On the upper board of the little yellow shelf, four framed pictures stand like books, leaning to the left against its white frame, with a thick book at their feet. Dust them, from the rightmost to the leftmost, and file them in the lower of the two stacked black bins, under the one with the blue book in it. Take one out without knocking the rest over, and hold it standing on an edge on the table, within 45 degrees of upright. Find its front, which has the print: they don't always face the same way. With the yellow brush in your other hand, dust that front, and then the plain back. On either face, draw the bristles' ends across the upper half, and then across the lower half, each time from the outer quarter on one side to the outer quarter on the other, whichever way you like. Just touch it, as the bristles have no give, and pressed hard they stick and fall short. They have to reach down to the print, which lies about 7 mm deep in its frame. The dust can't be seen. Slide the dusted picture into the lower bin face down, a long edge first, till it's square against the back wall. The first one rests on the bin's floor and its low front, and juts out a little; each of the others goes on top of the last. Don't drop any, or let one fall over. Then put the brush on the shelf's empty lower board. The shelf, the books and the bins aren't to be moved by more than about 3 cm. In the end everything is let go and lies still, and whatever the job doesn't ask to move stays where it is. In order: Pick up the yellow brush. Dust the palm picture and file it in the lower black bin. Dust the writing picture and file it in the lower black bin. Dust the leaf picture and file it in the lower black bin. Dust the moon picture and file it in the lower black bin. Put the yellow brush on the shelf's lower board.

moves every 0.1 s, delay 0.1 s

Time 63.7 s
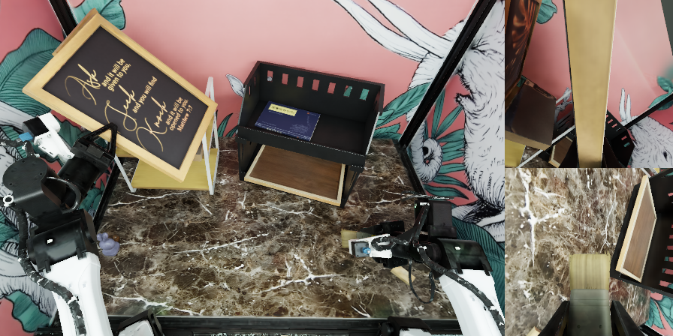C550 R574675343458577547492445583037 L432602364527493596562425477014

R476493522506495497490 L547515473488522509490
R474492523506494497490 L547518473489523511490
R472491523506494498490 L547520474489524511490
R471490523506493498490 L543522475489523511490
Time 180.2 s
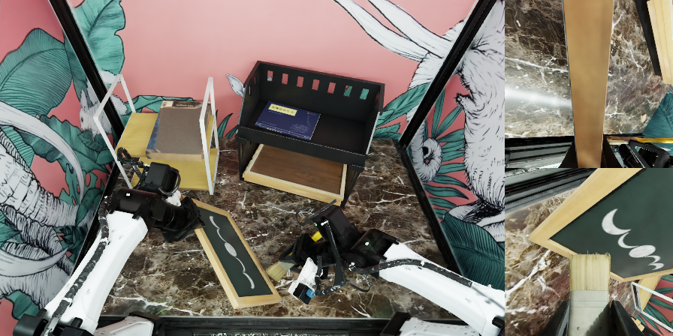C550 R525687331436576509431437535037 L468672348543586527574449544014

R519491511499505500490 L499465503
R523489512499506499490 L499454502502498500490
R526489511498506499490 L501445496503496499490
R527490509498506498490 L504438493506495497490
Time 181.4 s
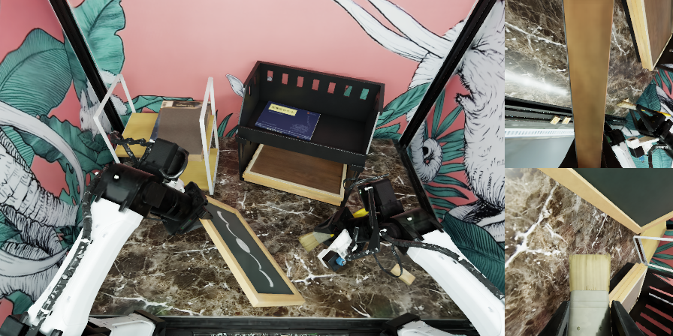C550 R548675345441577525442438553037 L477648340546586522570449551014

R516498502494505498490 L511444490518499487490
R515500502494505498490 L510445492520501488490
R513501502495505498490 L507448496523507491490
R512502502495505498490 L505451498526512493490
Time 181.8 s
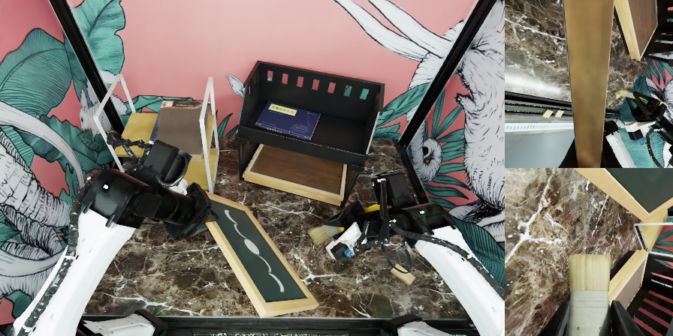C550 R554672348443577528446439559037 L481641336551582525569443546014

R510502502496504498490 L502455502537527501490
R509502504497504498490 L501459502547542508490
R507503505498504498490 L501461502555554514490
R506504505499504498490 L500461502559560517490
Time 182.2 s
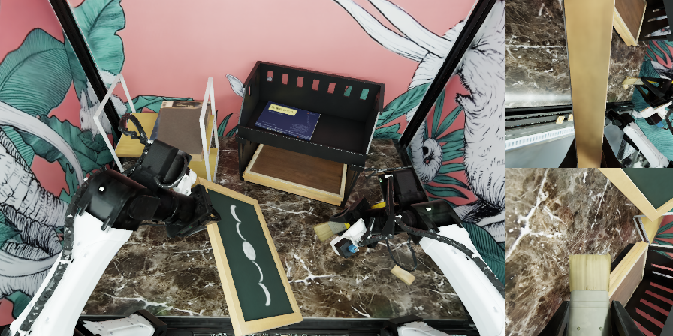C550 R557670349445578530449440561037 L482639335552581526581443514014

R505504506500503498490 L500461502561562518490
R504503508502503499490 L500461502562564518490
R502502510503503499490 L501462503562564519490
R500501512505502500490 L501462503563565519490
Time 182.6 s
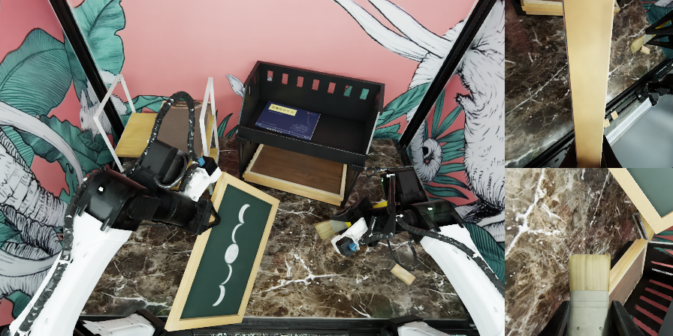C550 R558669350445577532450439561037 L482639335552581526576469443014

R497501513506500500490 L501462503563565519490
R494501513506499501490 L500462503564565519490
R489501514506497502490 L500462504564566519490
R485501515506495503490 L500462504564566519490
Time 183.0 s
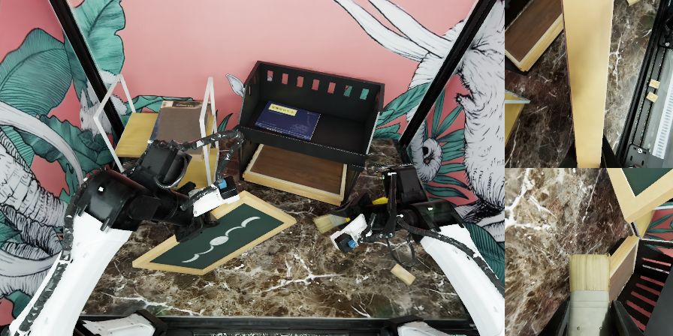C550 R557667354444574537450434557037 L482639335552582525525514404014

R477501515505492504490 L500462504564566519490
R471501515505490506490 L501462504564566519490
R464498516505488506490 L503469501555554514490
R459494517506488507490 L505476499547543509490
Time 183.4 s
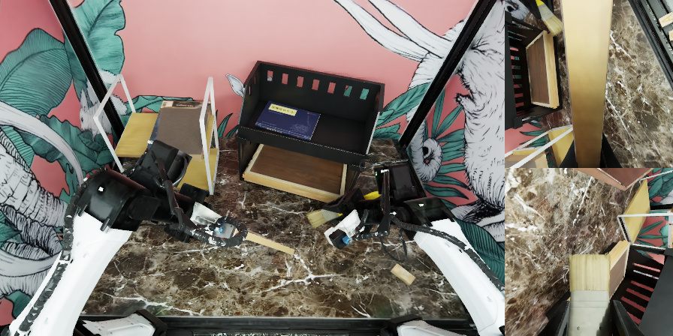C550 R551667357439571536449431551037 L482639334552582525457550424014

R454492518505487506490 L508488496537529504490
R453492518505488506490 L510495497531519501490
R453493517504490505490 L513497501527509497490
R453495515502491504490 L515496506525502493490
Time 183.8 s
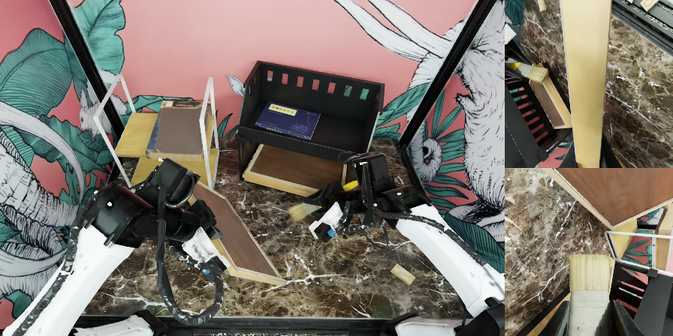C550 R538666362431566530446426541037 L484648327550584519429553453014

R453497514501493502490 L517496510523496490490
R453498515499494501490 L518495512521492487490
R454502514498496500490 L518492514519490485490
R455505514497497498490 L517489517518488484490
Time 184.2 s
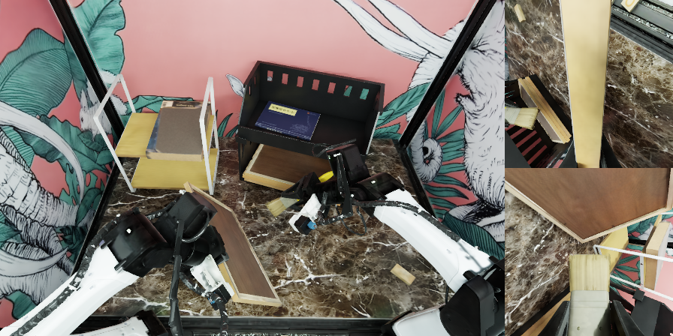C550 R524664365427565522444425534037 L486661321547586519423550460014

R456509512496498496490 L514484520517489484490
R457512512496499495490 L510481522516490485490
R459516509494500493490 L510476524515491485490
R460520508493501492490 L509475522514493486490
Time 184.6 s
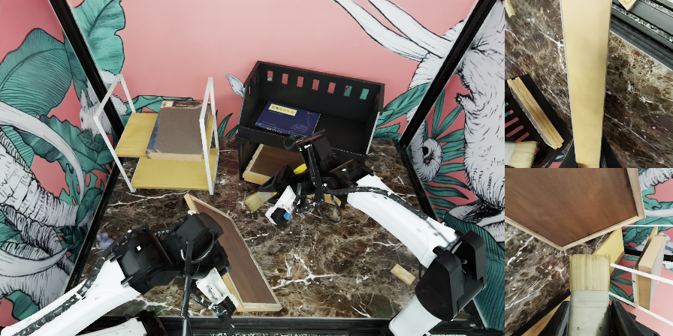C550 R509663368426565516441426532037 L487670319546586523425551458014

R461523508493501491490 L508478520512494489490
R463525506493501491490 L506481517511494490490
R476523504494502492490 L506480516510495491490
R480522503495503493490 L503485514508495493490
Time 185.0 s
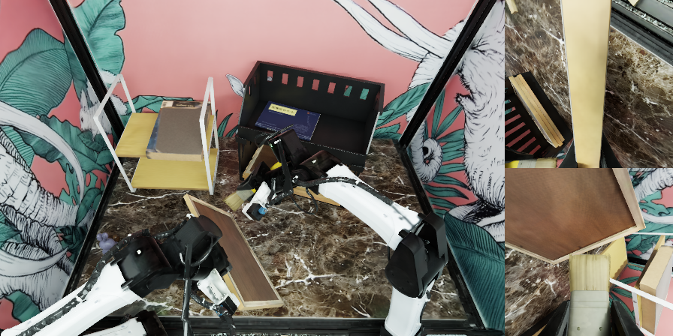C550 R495666371429569511437430533037 L487671320548584525427554458014

R482520504496503493490 L500487513507495495490
R479518506497502494490 L499489511506495497490
R481519504497502494490 L499491510505496498490
R486519504497502495490 L497494510505496499490
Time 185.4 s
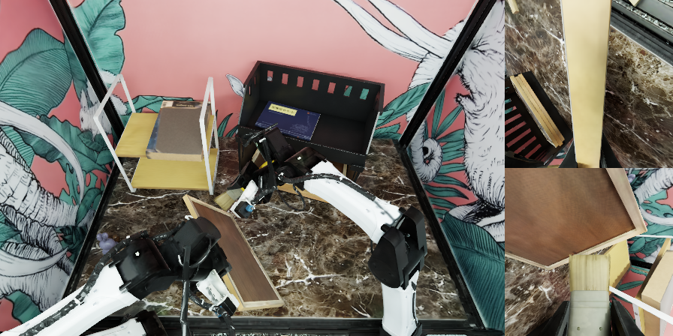C550 R489668372431571510435432534037 L487671320548584525427554458014

R490517504497503495490 L496496509504495499490
R490513506498503496490 L495498508503496500490
R490513505498503496490 L494500507503496501490
R490514504498502496490 L494501506502496502490
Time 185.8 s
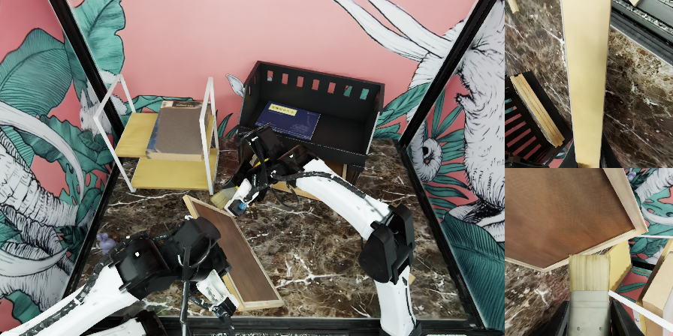C550 R486668374431572509434433535037 L487671320548584526427554458014

R490515504498502496490 L493503506501496502490
R492516503498502496490 L492504505501496503490
R494516502498502496490 L492504505501496503490
R496516500498502496490 L492504505501496503490
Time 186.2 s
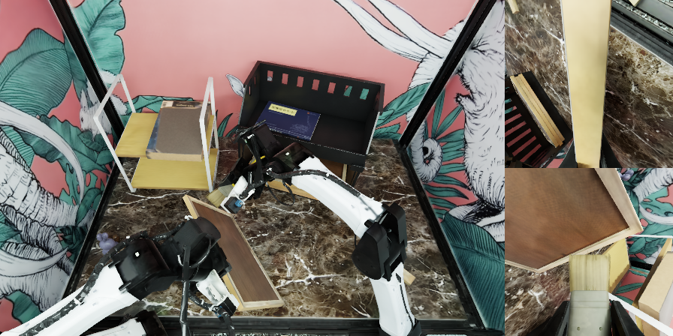C550 R484668375431572509434433535037 L487671320548584526427555458014

R496515500498502496490 L492504505501496503490
R497514500498502496490 L492504505501496503490
R496514500498502496490 L492504505501496503490
R497513500498502496490 L492504505501496503490
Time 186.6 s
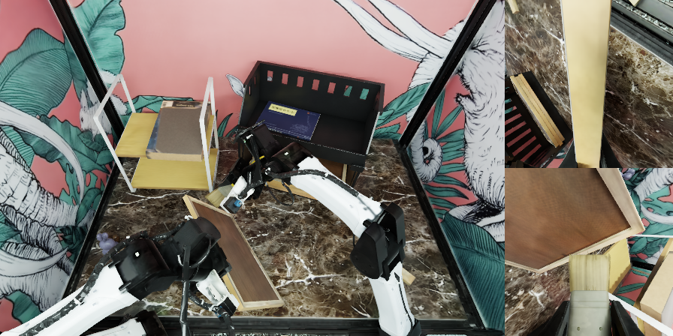C550 R483669376432573509434434535037 L487671320548584526427555458014

R499509500499501497490 L492504505501496503490
R501504501 L492504506501496503490
L492504506501496503490
R500498501 L492504505501496503490
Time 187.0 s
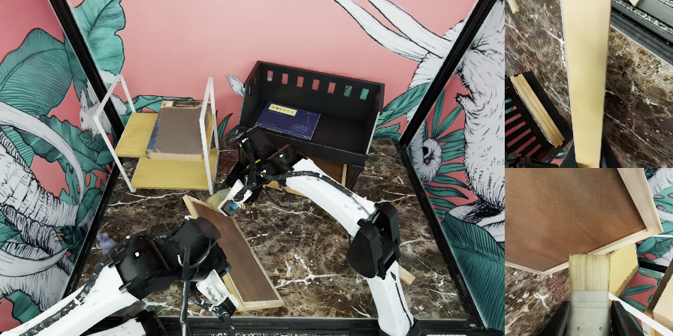C550 R483673375435575509432437537037 L487671320548584526427555458014

R500498500 L492504505501496503490
R500498500 L492504505501496503490
R500498500 L492504505501496503490
L492504505501496503490
R500498500 L492504505501496503490
R500498500 L492504505501496503490
L492504505501496503490
L492504505501496503490
R501502495501502500490 L496504504501498502490
R501505490501504499490 L500504502501500501490
R499505482501504499490 L500504502
R495495476502503501490 L499504503
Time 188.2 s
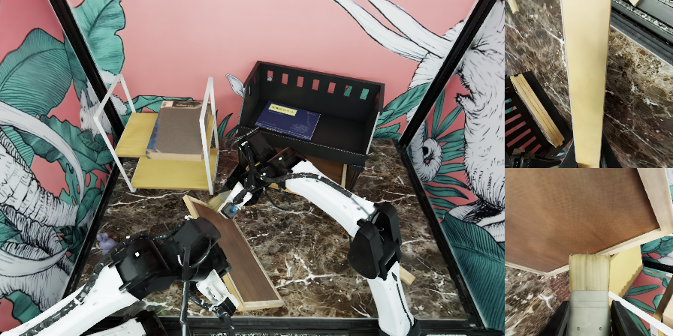C550 R483676374437577509431439539037 L487671320548584526427555458014

R500484470504502503490 L499504503
R507481463503501504490 L499503503
R513487457502500503490 L499503503
R516492456502499503490 L499503503
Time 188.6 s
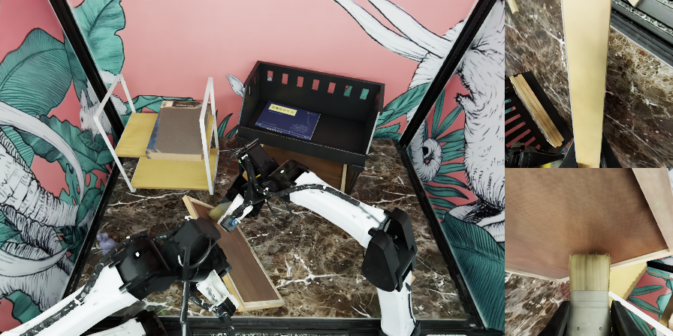C550 R485676365438578511431439540037 L487672320548584525427554458014

R518498459501500503490 L500502503
R519501460 L500502504
R519501460 L500502504
R519500459 L499502504
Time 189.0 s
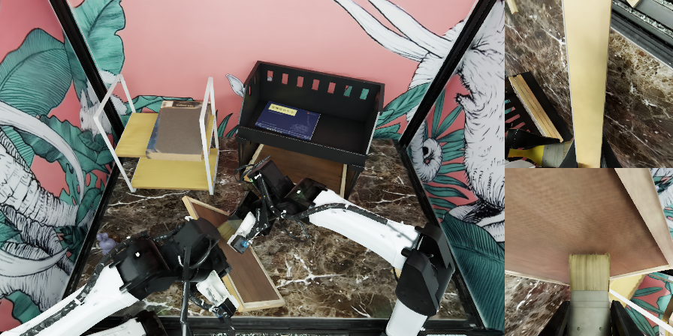C550 R492675352437577512432438539037 L487672319548584525427554458014

R519501458 L500501504
R520502457 L500501504
R520504459 L500501504
R521506458 L500501505
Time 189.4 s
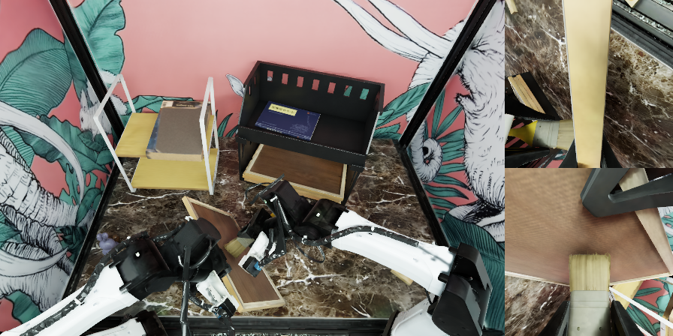C550 R499674340436576513432437538037 L487672319548584525427554458014

R522508458 L500501505
R523509458 L500501505
R523510459 L501500505
R523510461 L501500505
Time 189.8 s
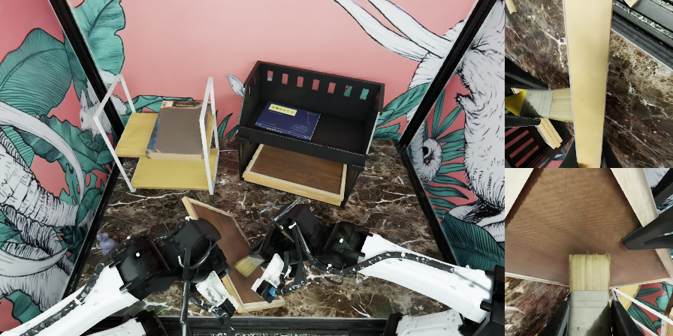C550 R506674327435575513433436537037 L487672319548585524427553458014

R521508470 L501500505
R519506480497501498490 L501500505
R519501501497501497490 L501500505
R520497518498501497490 L500500505
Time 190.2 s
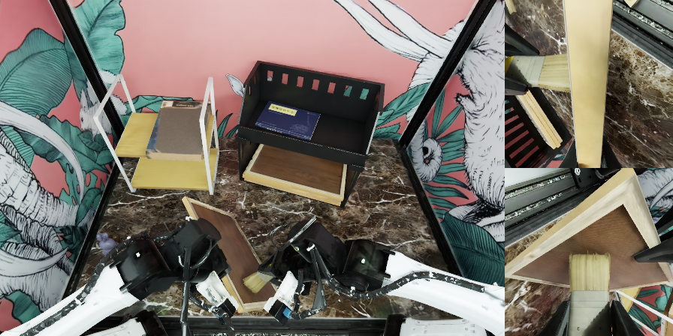C550 R511674319434574513434435537037 L487672319548584524427553458014

R514500531 L500500505
R504500537 L500500505
R495507536500495501490 L500500505
R490512536500494501490 L500500505
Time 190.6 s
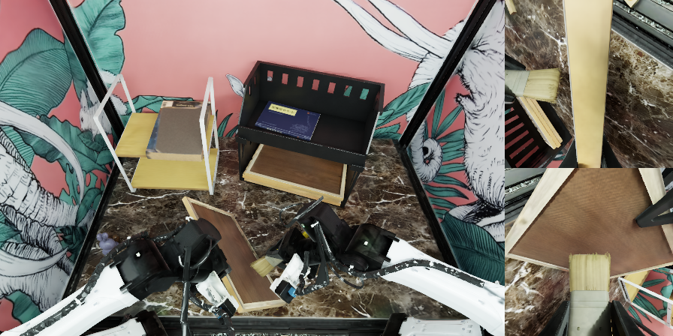C550 R516674330437576515434438541037 L487672319548584525427554458014

R486511537501494502490 L500500505
R482507538502495504490 L500500505
R481506539503495505490 L500500505
R481506540503496505490 L500500505
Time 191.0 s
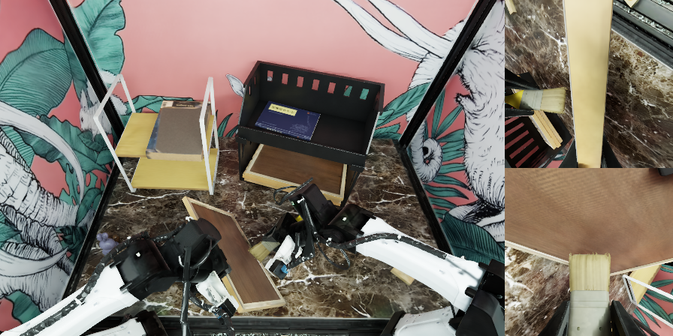C550 R514679342439578513432440542037 L487672319548584525427554458014

R481507540502496504490 L500500505
R481508541502496504490 L500500505
R481509540502496504490 L500500505
R482510539502496504490 L500500505
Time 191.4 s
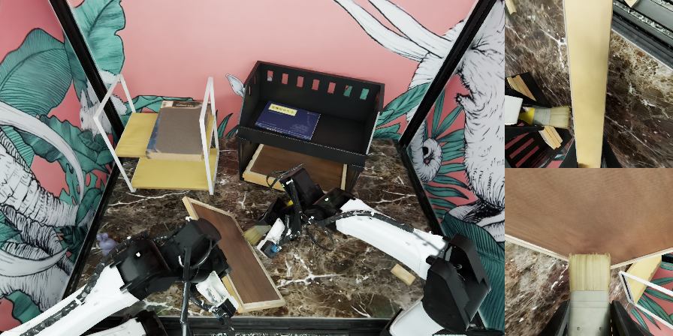C550 R509683356439578513432439541037 L487672319548584525427554458014

R482511539502496503490 L500500505
R482512539501496503490 L500500505
R482513539501497503490 L500500505
R480516535501497503490 L500500505
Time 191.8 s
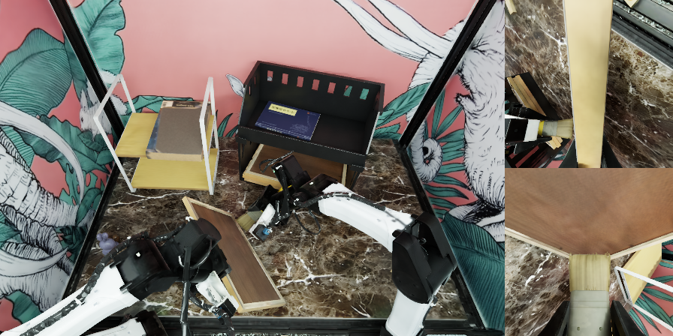C550 R503688369438577513432439540037 L487672319548584525427554458014

R478518532500497503490 L500500505
R476516520500497503490 L500500505
R475512509500498503490 L500500505
R481506493500498502490 L500500505
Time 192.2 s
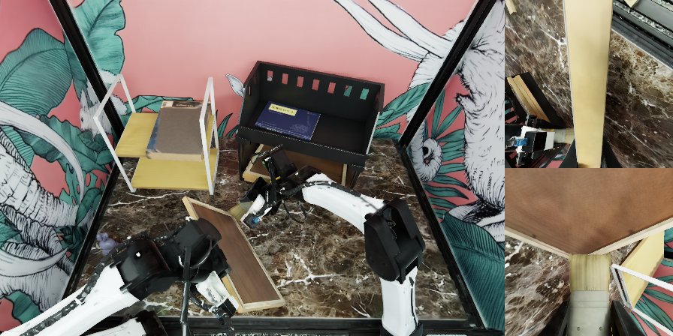C550 R497693379437577513432438540037 L487672319548584525427554458014

R483501483 L500500505
R493498471 L500500505
R506499464 L500500505
R518498459 L500499505
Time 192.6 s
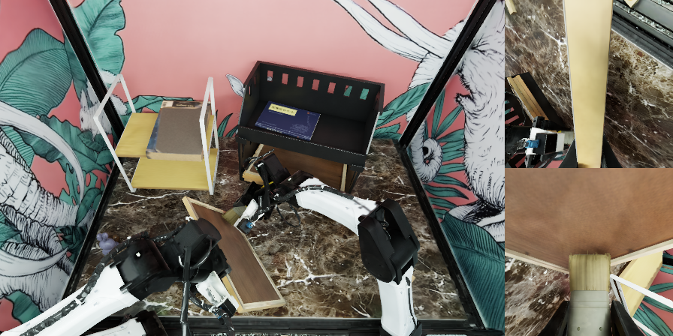C550 R493695374436576512432437538037 L487672319548584524427554458014

R520499455 L500500505
R519501457 L500499505
R520503457 L500500505
R520504457 L500500505
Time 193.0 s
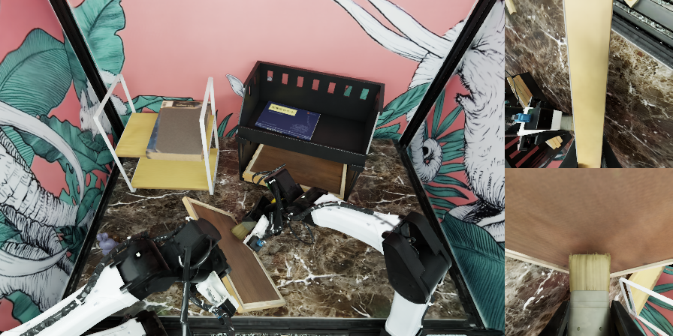C550 R501695362437576513432437539037 L487672319548584524427553458014

R520504456 L500499505
R520504455 L500500505
R521506455 L500500505
R522507454 L500499505
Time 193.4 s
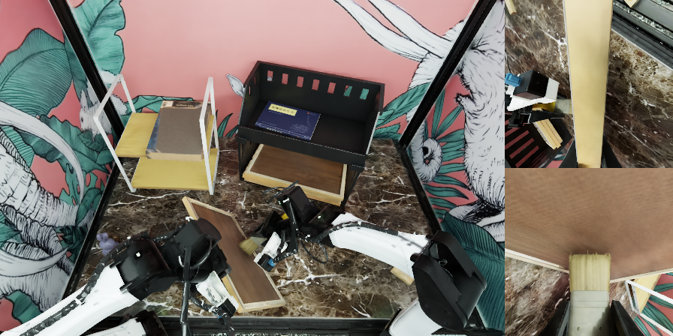C550 R508694350436576514433436538037 L487672319548584524427553458014

R523509454 L500500505
R523511453497499500490 L500499505
R524512454496499499490 L500500505
R524513454496499499490 L500499505
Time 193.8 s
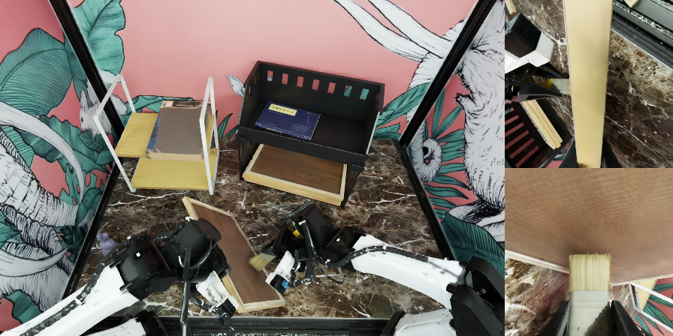C550 R515694338435574515434435537037 L487672319548584524427553458014

R525514454495499498490 L500499505
R523513463495499498490 L500500505
R522511473494499497490 L500500505
R523502489494500496490 L500490505
